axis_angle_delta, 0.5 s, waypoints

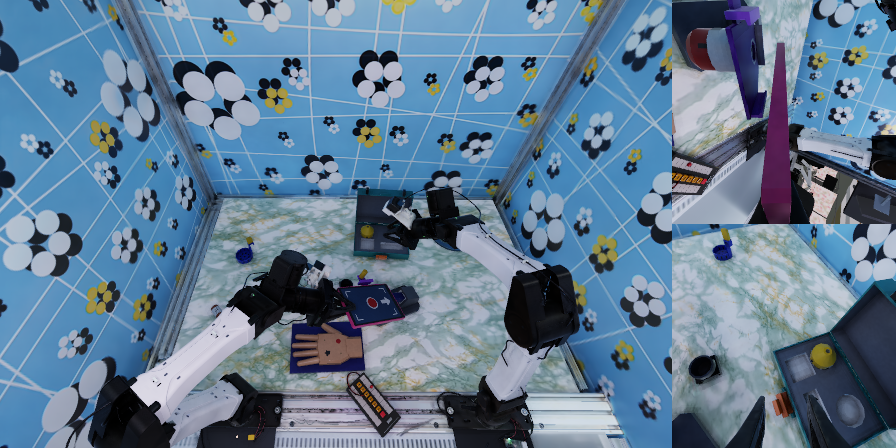R 436 -87 179, 39 70 -60, 90 -44 6, 30. L 178 39 217, 6 -89 -45, 19 -43 88, 9. Camera -119 67 883, 64 0 -77, 1 -100 0

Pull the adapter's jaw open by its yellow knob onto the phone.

right position: -5.8 2.4 -0.2; rotation: 0.00 0.06 1.00 27.7; gripper: 2.9
left position: 0.0 0.0 -0.1; rotation: -0.19 0.92 0.34 0.4; gripper: 0.0
